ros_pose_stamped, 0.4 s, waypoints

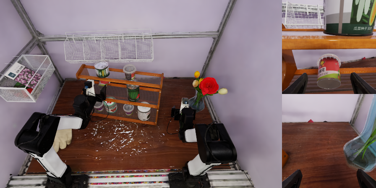R 383 -331 105, 93 -16 -34, -15 -99 7, 92. L 470 178 226, 97 -25 5, -25 -97 0, 76. Camera -143 -65 871, 65 -1 -76, -2 -100 0
right_pose: {position: {x: 0.3834, y: -0.3312, z: 0.1051}, orientation: {x: 0.818, y: -0.043, z: 0.569, w: 0.070}}
right_gripper: {position: 0.0920}
left_pose: {position: {x: 0.4696, y: 0.1778, z: 0.2262}, orientation: {x: 0.685, y: -0.085, z: 0.718, w: 0.092}}
left_gripper: {position: 0.0759}

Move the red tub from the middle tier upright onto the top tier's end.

left_pose: {position: {x: 0.4672, y: 0.1799, z: 0.2048}, orientation: {x: 0.689, y: -0.083, z: 0.714, w: 0.088}}
left_gripper: {position: 0.0756}
